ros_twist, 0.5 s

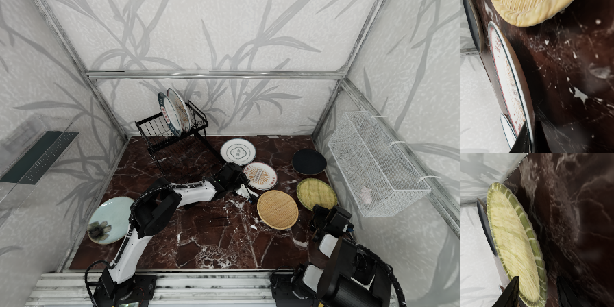R 265 -438 26, 75 -23 -63, -60 18 -78, 39. L 409 -145 31, 48 -63 -61, -37 49 -79, 5. Camera -49 -60 795, 64 0 -77, 0 -100 0

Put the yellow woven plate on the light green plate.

right_twist: {linear: {x: 0.013, y: -0.005, z: -0.001}, angular: {x: 0.00, y: 0.00, z: 0.00}}
right_gripper: {position: 0.040}
left_twist: {linear: {x: 0.000, y: 0.000, z: -0.004}, angular: {x: 0.00, y: 0.00, z: 0.00}}
left_gripper: {position: 0.000}
